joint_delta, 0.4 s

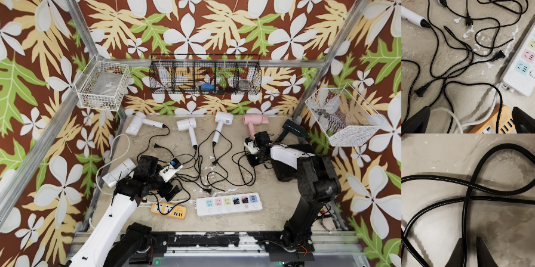R joints 10 106 64 -28 -3 -11, 385 -219 14, 30 12 -95, 38 -93 1, 18. L joints -17 51 43 -48 21 26, 210 181 155, 39 -48 -78, -77 -64 1, 95. Camera -108 68 887, 62 -1 -78, -1 -100 0

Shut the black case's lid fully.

R505425541378495501535 L500500500500500500501
